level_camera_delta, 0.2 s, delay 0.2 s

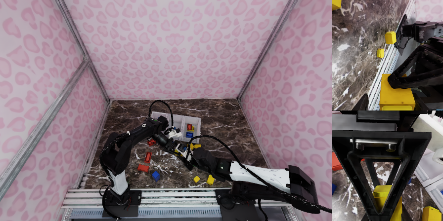R 70 748 302, -65 54 53, 57 -12 81, 31. L 48 749 310, 71 51 -48, 37 -85 -36, 53. Camera 889, -1 77 64, 100 1 0

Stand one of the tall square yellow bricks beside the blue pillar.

R501503499499500499469 L504494502504497499501
